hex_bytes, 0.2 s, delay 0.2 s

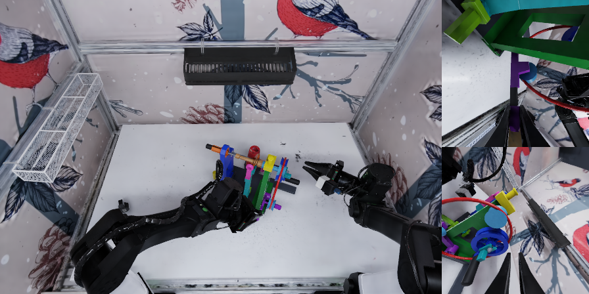R 269 641 466, -85 0 52, 29 -83 47, 13. L 112 753 354, 76 61 21, 52 -77 36, 16. Camera 876, 0 76 65, 100 0 0

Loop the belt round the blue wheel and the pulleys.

800800800800800800DC27D577E8398117D4914D9A
